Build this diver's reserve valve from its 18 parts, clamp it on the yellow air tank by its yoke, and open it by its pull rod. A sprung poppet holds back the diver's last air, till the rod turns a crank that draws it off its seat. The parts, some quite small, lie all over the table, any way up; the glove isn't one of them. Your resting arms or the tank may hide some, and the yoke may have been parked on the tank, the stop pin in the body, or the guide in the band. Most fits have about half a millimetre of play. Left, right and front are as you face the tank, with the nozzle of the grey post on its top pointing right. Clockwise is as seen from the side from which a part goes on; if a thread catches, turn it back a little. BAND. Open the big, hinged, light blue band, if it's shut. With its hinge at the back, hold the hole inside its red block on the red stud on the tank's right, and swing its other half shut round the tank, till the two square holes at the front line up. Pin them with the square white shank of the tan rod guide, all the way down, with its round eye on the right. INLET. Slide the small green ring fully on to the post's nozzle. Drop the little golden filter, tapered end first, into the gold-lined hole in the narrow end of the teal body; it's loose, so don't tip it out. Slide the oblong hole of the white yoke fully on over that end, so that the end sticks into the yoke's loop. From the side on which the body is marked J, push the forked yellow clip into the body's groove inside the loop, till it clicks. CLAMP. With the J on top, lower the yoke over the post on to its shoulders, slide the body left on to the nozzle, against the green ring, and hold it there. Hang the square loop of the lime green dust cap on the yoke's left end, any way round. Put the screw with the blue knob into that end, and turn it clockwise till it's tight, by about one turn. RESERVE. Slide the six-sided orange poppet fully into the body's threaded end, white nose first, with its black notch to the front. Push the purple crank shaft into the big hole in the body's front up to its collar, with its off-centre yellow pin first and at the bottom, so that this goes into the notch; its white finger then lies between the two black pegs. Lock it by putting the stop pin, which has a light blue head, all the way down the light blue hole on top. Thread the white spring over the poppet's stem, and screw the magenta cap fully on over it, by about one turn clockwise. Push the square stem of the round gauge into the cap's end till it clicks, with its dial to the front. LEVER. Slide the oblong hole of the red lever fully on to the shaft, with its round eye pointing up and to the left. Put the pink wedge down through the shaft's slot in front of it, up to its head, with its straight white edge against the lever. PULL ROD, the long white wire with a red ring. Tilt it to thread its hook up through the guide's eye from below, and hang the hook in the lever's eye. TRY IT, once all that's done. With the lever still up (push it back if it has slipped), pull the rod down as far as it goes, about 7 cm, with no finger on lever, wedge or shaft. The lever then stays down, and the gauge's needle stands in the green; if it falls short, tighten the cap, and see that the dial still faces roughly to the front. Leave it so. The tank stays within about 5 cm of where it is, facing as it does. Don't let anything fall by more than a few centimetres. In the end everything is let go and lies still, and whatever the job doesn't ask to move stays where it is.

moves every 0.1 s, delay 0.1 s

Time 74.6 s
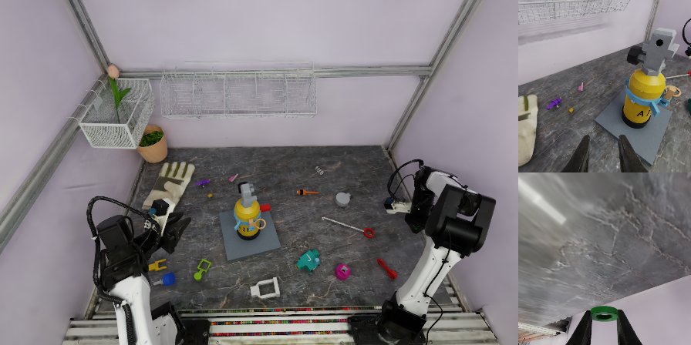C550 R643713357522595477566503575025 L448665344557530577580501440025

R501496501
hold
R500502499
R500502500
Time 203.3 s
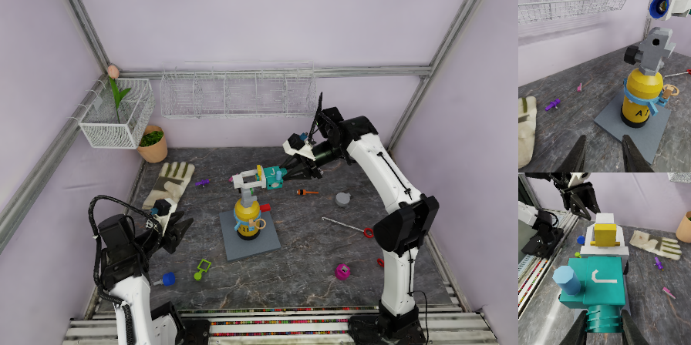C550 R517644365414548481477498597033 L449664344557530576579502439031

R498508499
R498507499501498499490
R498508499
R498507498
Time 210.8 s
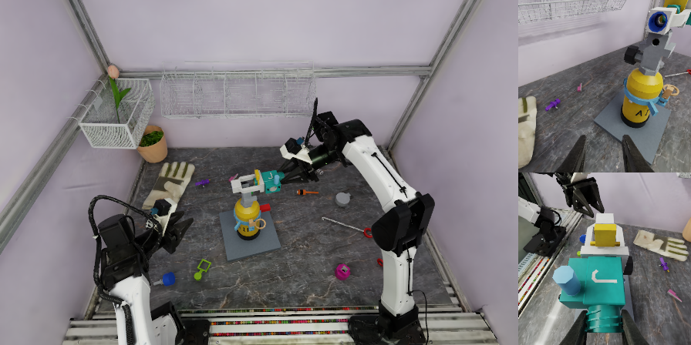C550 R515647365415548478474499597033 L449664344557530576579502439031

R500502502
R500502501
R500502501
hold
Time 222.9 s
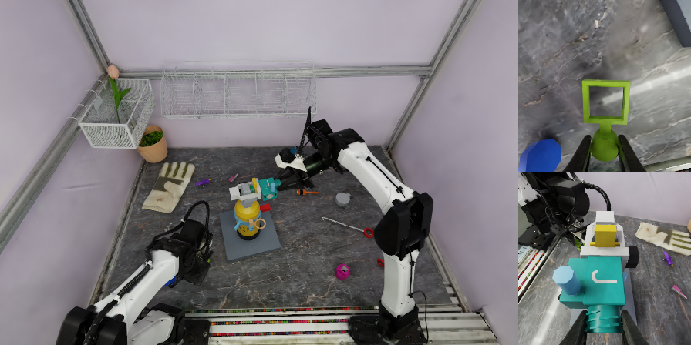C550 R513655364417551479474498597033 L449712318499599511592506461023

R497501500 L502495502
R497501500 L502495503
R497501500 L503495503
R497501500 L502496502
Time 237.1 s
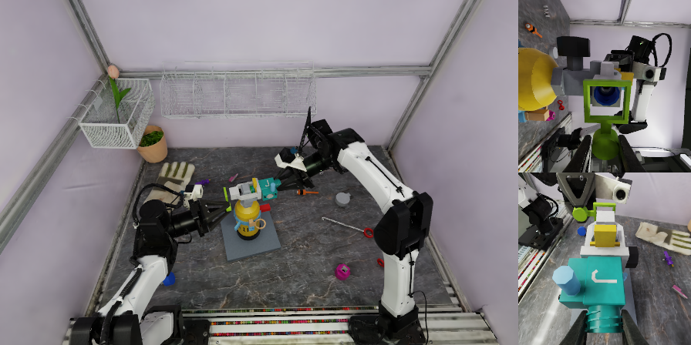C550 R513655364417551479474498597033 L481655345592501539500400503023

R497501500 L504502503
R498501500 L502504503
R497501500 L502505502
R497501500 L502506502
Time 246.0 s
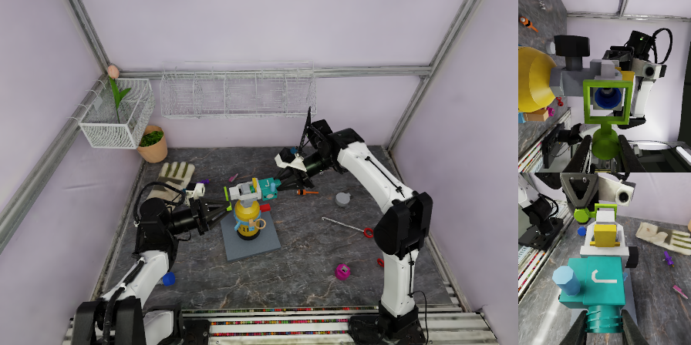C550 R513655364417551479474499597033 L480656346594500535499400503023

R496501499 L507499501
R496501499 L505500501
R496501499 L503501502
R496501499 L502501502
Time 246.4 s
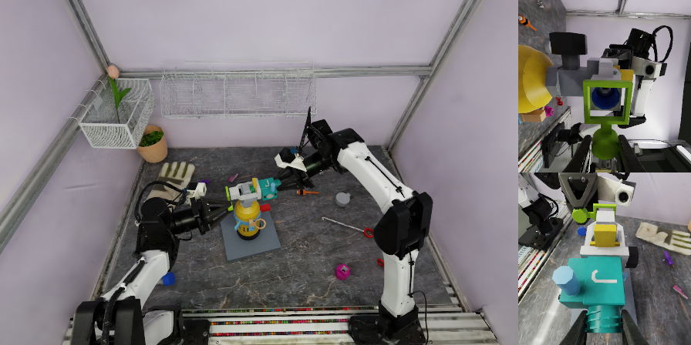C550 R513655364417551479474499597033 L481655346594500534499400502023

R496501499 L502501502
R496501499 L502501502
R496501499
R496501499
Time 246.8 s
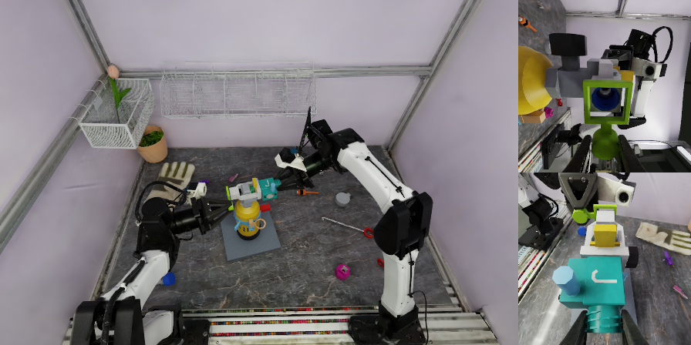C550 R513655364417551479474499597033 L482655346594500535499400502023

R496501499
R496501499
R496501499
R496501499
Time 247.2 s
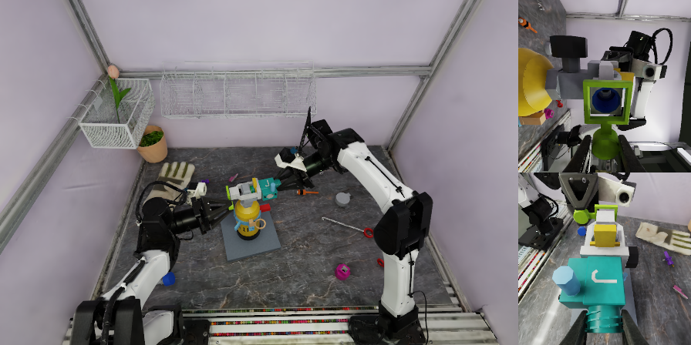C550 R513655364417551479474499597033 L482655347594500535499400502023

R496501499 L500501499500501501490
R496501499 L501501499501502501490
R496501499
R496501499 L501501498
R496501499 L501501498
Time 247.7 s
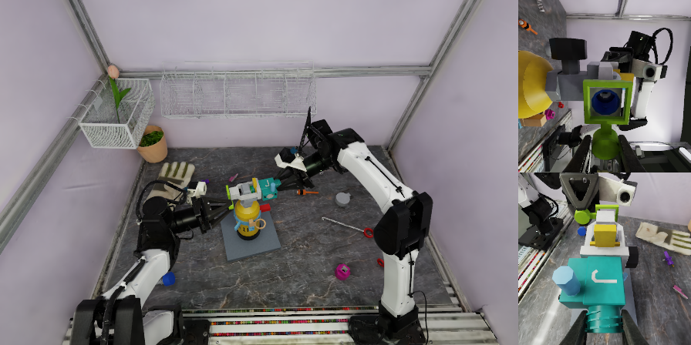C550 R513655364417551479474499597033 L482656347594500535499400501023

R496501499 L501500498
R496501499 L500500498
R496501499
R496501499
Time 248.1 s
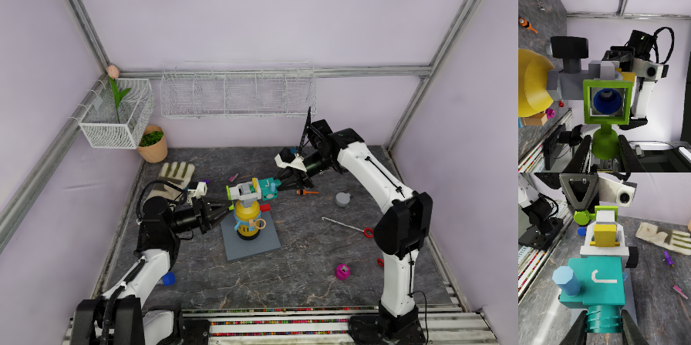C550 R513655364417551479474499597033 L482656347594500534500400502023

R496501499
R496501499
R496501499
R496501499 L502499501
R496501499 L504499501
R496501499 L506499502
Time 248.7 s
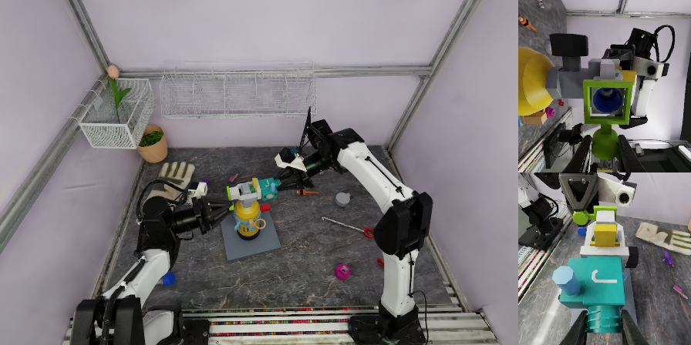C550 R513655364417551479474499597033 L482656346594500533500400502023

R496501499 L508500503500498500490
R496501499 L508500504
R496501499 L509500505
R496501499 L507500505
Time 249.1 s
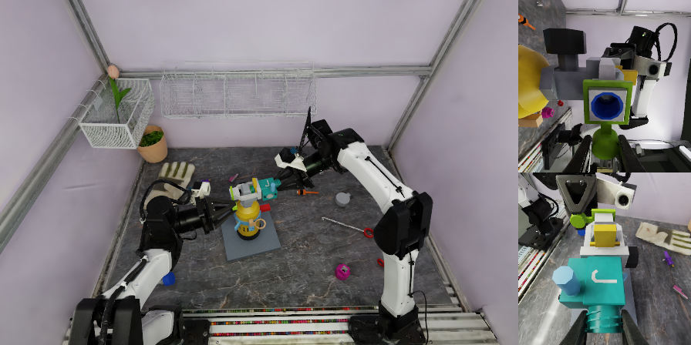C550 R513655364417551479474499597033 L485656346594500534500400502023

R496501499 L505500504
R496501499 L502500503
R496501499 L501500503
R496501499 L501500503
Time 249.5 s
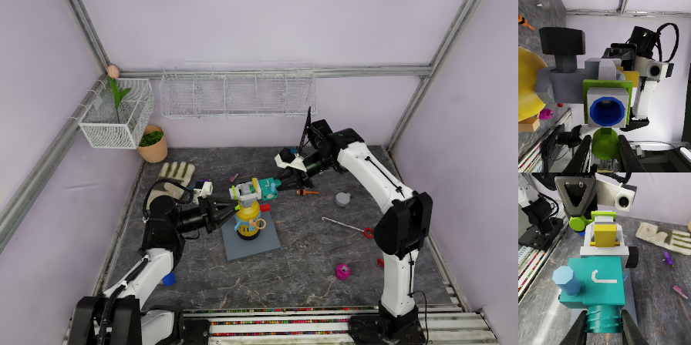C550 R513655364417551479474499597033 L486656347594500534500400502023

R496501499 L501500502
R496501499
R496501499
R496501499
R496501499
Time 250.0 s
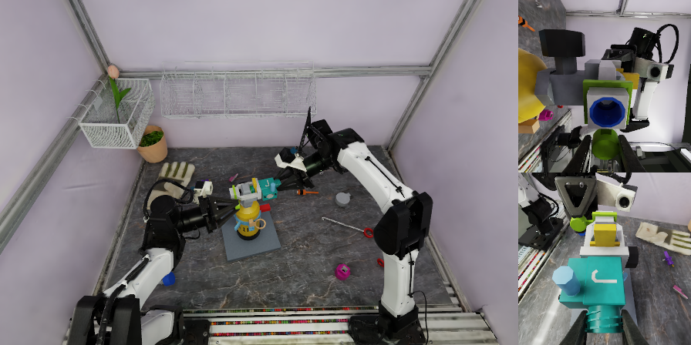C550 R513655364417551479474499597033 L486656347594500535500400502023

R496501499 L500500500500500500514
R496501499 L500500500500500500514
R496501499 L500500500500500500512
R496501499
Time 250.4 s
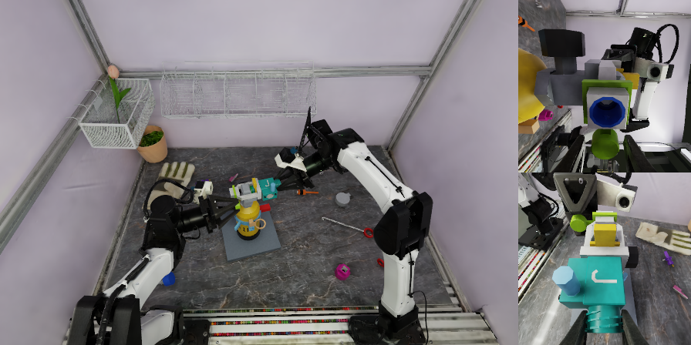C550 R513655364417551479474499597033 L486656347594500534500400502035

R496501499
R496501499
R496501499 L488506494498501500500
R496501499 L478512487495502501500
R496501499 L470514497499495505500
R496501499 L469515506503489508500
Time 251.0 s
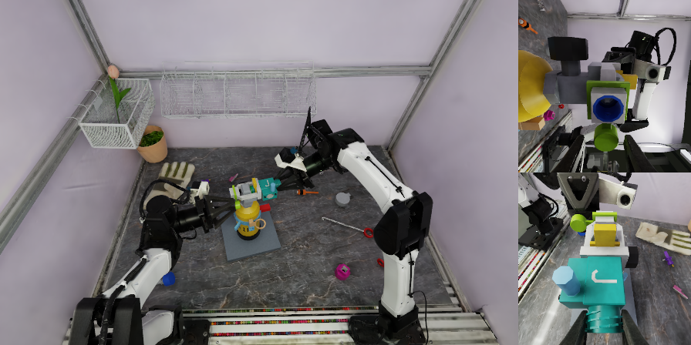C550 R513655364417551479474499597033 L482656348593501537501400502035

R496501499 L472524516506485515529
R496501499 L472532525507482521529
R496501499 L470538525507482528516
R496501499 L467543521506483533500
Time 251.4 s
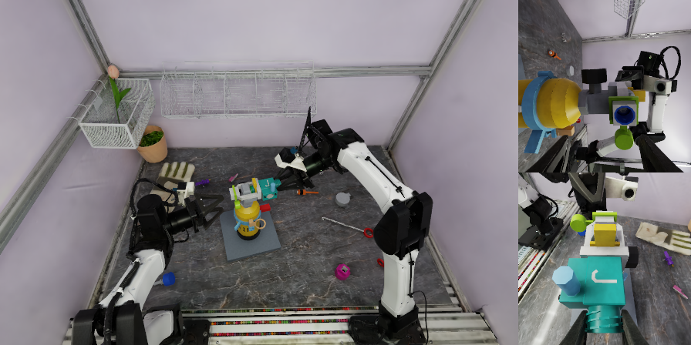C550 R513655364417551479474499597033 L474662353586511550515401496063

R496501499 L462554511503487541500
R496501499 L459562503501490548500
R496501499 L458568487497500555500
R496501499 L459571473493508560500
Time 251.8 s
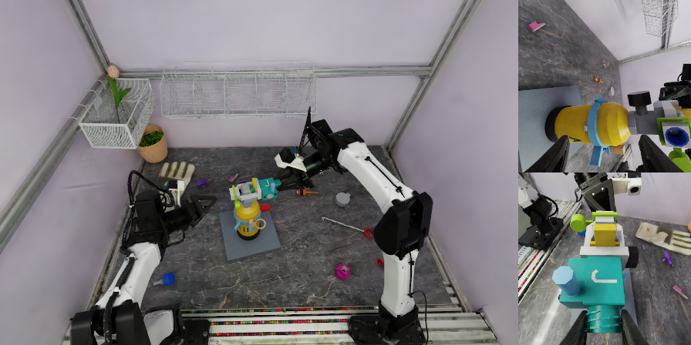C550 R513655364417551479474499597033 L463673358569537563552415493064

R496501499 L461567459489518560500
R496501499 L463562449485525558500
R496501499 L466553441482532554500
R496501499 L468545436479536551500
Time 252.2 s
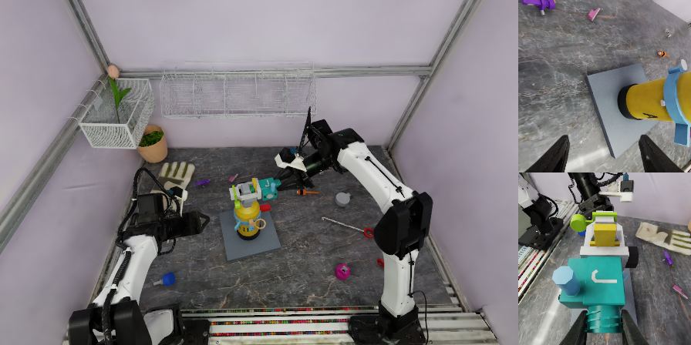C550 R513655364417551479474499597033 L452690351544573552589456486064

R496501499 L470535434477540546500
R496501499 L472528434476543543500
R496501499 L472521438475545540500
R496501499 L473515441474546539500
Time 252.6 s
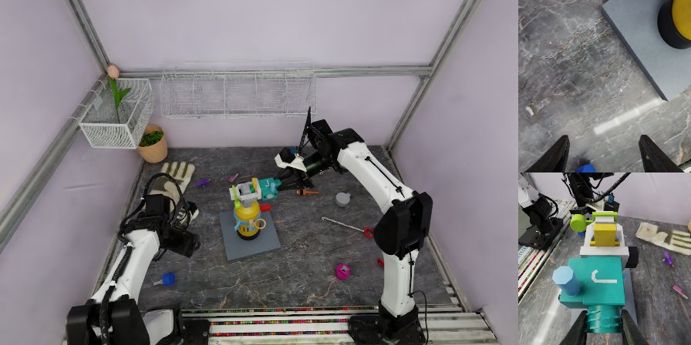C550 R513655364417551479474499597033 L444698336519595526589494455064

R496501499 L472512443473546536500
R496501499 L470510444472545534500
R496501499 L470507452474540530500
R496501499 L471505458475536526500
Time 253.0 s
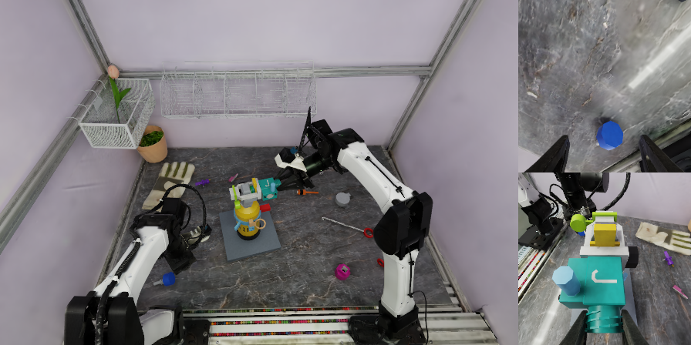C550 R513655364417551479474499597033 L438701325491599505558509419064

R496501499 L475506468480530521500
R496501499 L478507475483525518500
R496501499 L481511478486518514500
R496501499 L482515479487513511500
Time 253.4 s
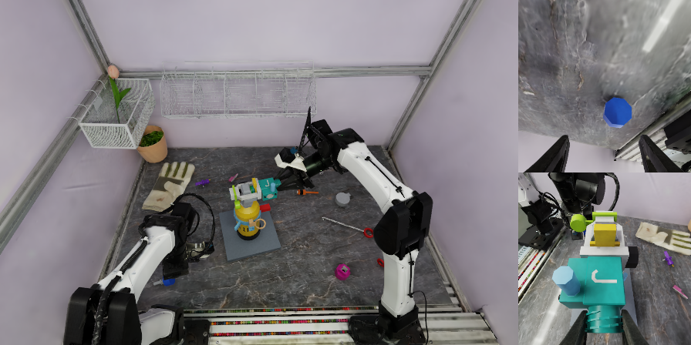C550 R513655364417551479474499597033 L433702321472596498529507405064

R496501499 L486513481490507507500
R496501499 L491508484492504505500
R496501499 L494504486494501503500
R496501499 L495503485494500503500
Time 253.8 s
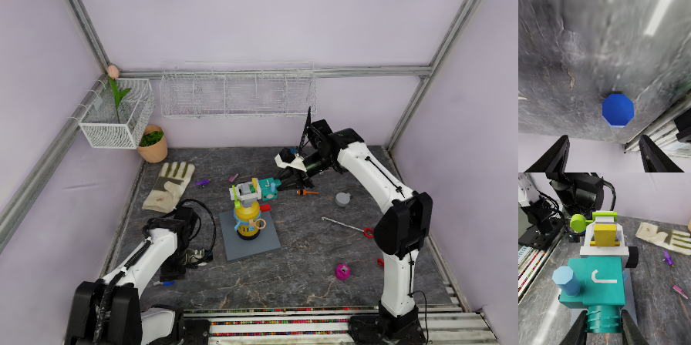C550 R513655364417551479474499597033 L430705320465594497520504402064

R496501499 L495503484493499502500
R496501499 L496503483493499502500
R496501499 L496503484493499501500
R496501499 L497502487495499501500
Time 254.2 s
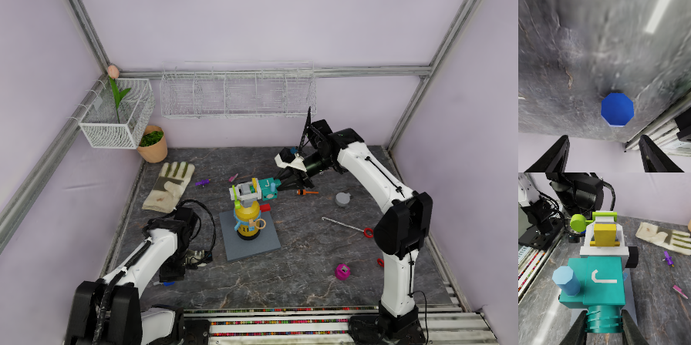C550 R513655364417551479474499597033 L430705319464593496519503402064

R496501499 L498501492497499501500
R496501499 L499500496
R496501499
R496501499
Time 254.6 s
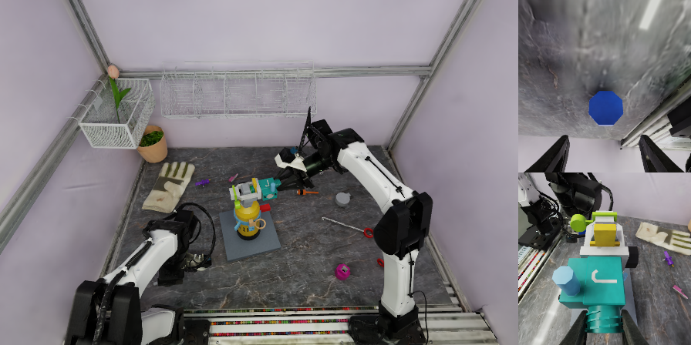C550 R513655364417551479474499597033 L429706316463593492519499402064

R496501499
R496501499
R496501499 L499507500
R496501499 L497514499500498501500
R496501499 L496519500
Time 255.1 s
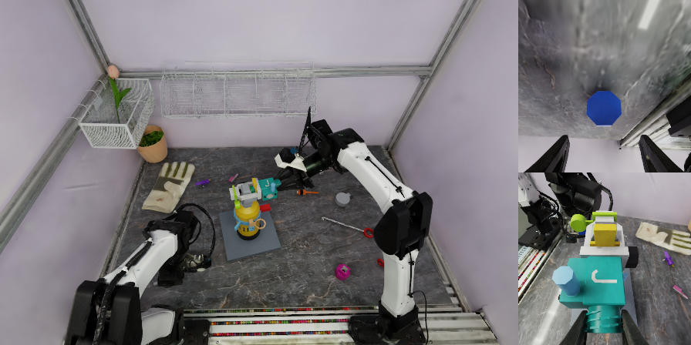C550 R513655364417551479474499597033 L429707315463593491520498402064

R496501499 L496519504
R496501499 L498513508503500500500
R496501499 L499510509504501500500
R496501499 L499509509504501500500
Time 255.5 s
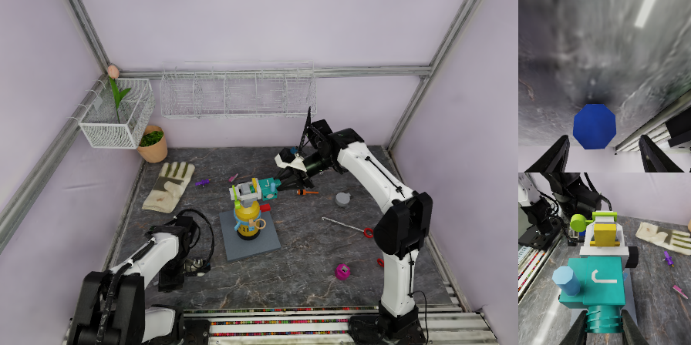C550 R513655364417551479474499597033 L428712313462592488522496402064

R496501499 L498510506
R496501499 L498510506
R496501499 L498510506
R496501499 L498509507
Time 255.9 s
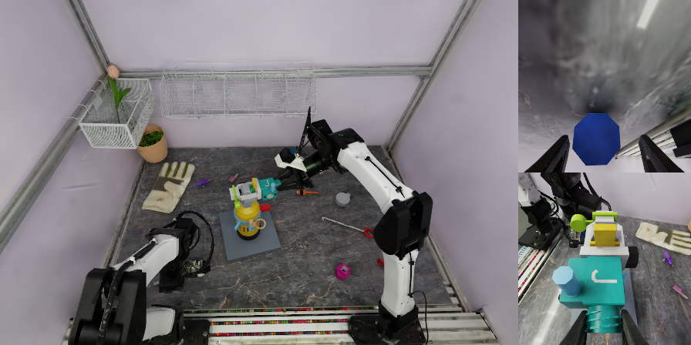C550 R513655364417551479474499597033 L427715314462592489522497403064

R496501499 L499506507
R496501499 L500504507
R496501499 L500502506
R496501499 L500502505
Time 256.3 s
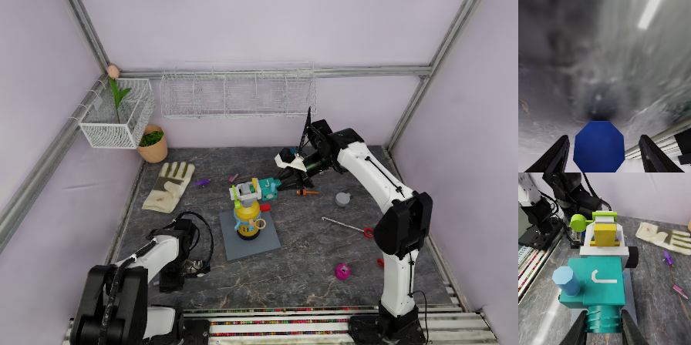C550 R513655364417551479474499597033 L427716314462592490522498403064

R496501499 L500501504
R496501499 L500501504
R496501499 L500501503
R496501499 L500501502
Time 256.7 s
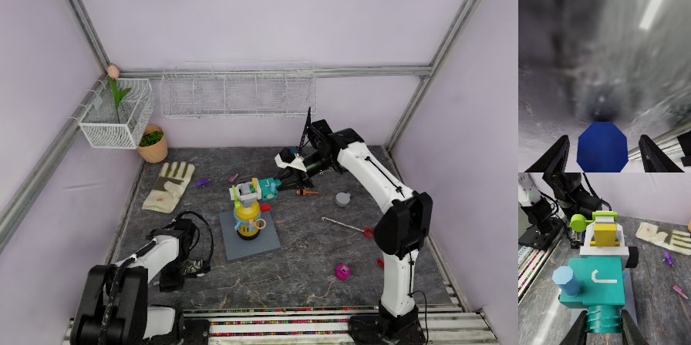C550 R513655364417551479474499597033 L427717315462592491522499402064

R496501499
R496501499
R496501499
R496501499
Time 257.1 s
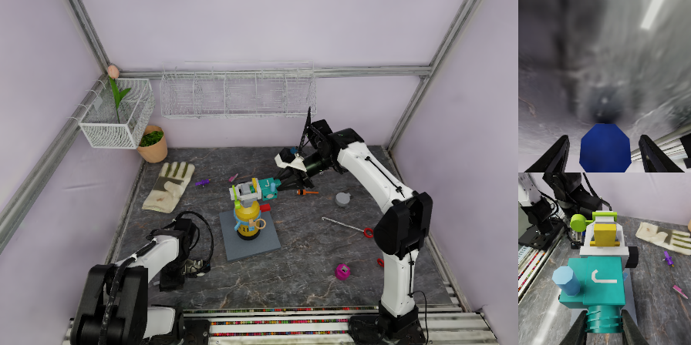C550 R513655364417551479474499597033 L427717315462592491521499402064

R496501499 L500500500499500500460
R496501499 L500500500499500500460
R496501499 L500499500500500500460
R496501499 L500499500500500500464
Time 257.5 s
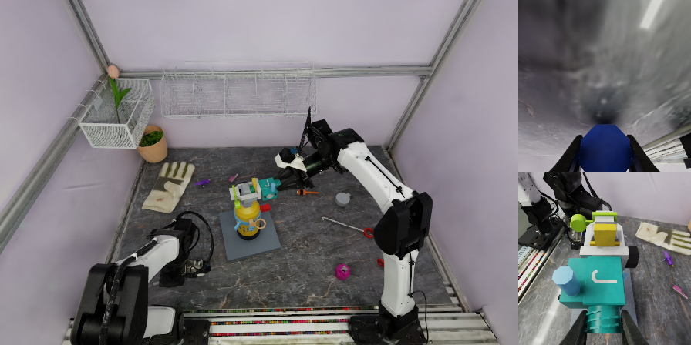C550 R513655364417551479474499597033 L427717315462592491521499402038

R496501499 L500499500500500500464
R496501499 L500499500500500500464
R496501499 L500489499
R496501499 L500478498499500500490
R496501499 L500472500
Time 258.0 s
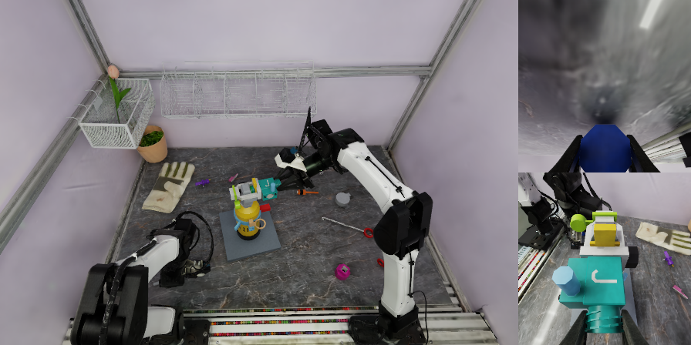C550 R513655364417551479474499597033 L426716315462592490521498402038

R496501499 L501470503502500500490
R496501499 L501480499
R496501499 L500489496
R496501499 L501494496
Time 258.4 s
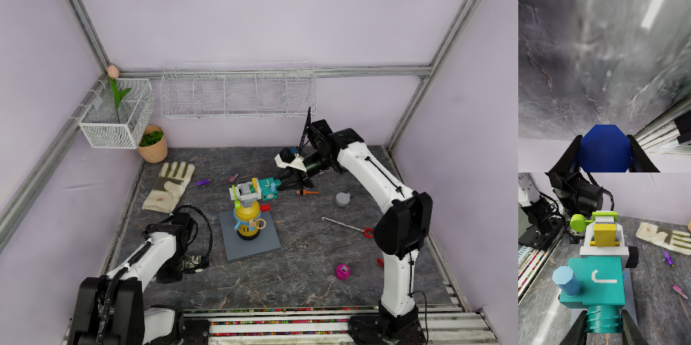C550 R513655364417551479474499597033 L426709316462592492521500402038

R496501499 L501496499
R496501499 L501496501
R496501499 L501496502
R496501499 L501496502
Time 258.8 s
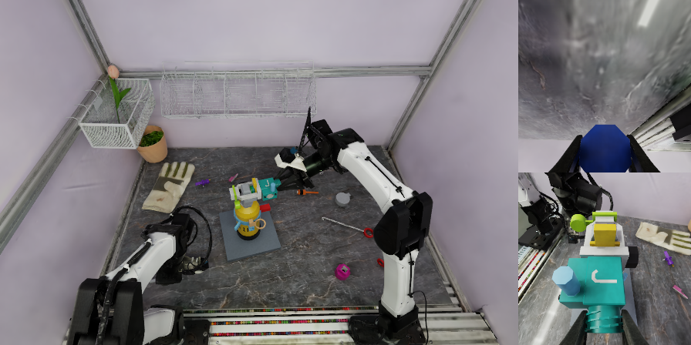C550 R513655364417551479474499597033 L426709315462592490521498402038

R496501499 L501497503
R496501499 L501498502
R496501499
R496501499
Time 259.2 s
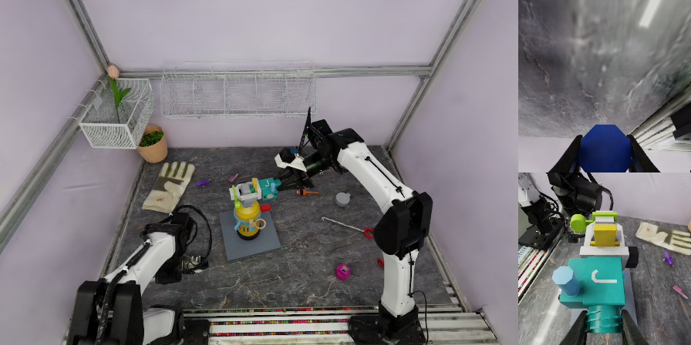C550 R513655364417551479474499597033 L426708315462592491521499402038

R496501499
R496501499 L505496506506493496490
R496501499 L509491512511487494490
R496501499 L514492520519477489490
R496501499 L517497523525470486490
